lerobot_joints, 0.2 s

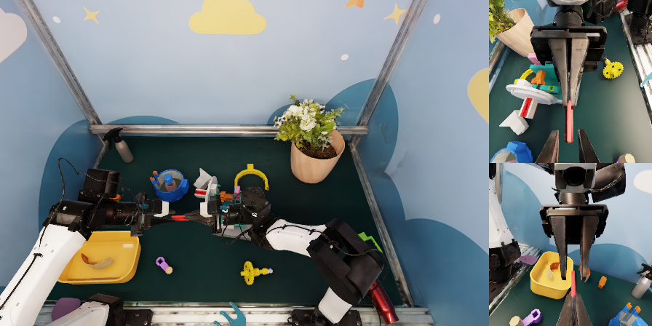R joints 44 95 46 53 -50 -15, 222 87 249, -7 100 4, 95 6 30, 3. L joints -10 62 61 -55 51 69, 217 137 260, 22 -82 -53, -95 -6 -30, 21. Camera -117 -63 898, 63 0 -77, 0 -100 0
{"right_j1.pos": 44.4, "right_j2.pos": 95.1, "right_j3.pos": 45.8, "right_j4.pos": 53.4, "right_j5.pos": -50.4, "right_j6.pos": -14.9, "right_grip.pos": 3, "left_j1.pos": -9.6, "left_j2.pos": 61.6, "left_j3.pos": 61.1, "left_j4.pos": -55.0, "left_j5.pos": 51.2, "left_j6.pos": 69.2, "left_grip.pos": 21}

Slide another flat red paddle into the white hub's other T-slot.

{"right_j1.pos": 44.4, "right_j2.pos": 95.1, "right_j3.pos": 45.8, "right_j4.pos": 53.4, "right_j5.pos": -50.4, "right_j6.pos": -14.9, "right_grip.pos": 0, "left_j1.pos": -12.3, "left_j2.pos": 61.2, "left_j3.pos": 58.1, "left_j4.pos": -49.9, "left_j5.pos": 49.6, "left_j6.pos": 65.5, "left_grip.pos": 22}
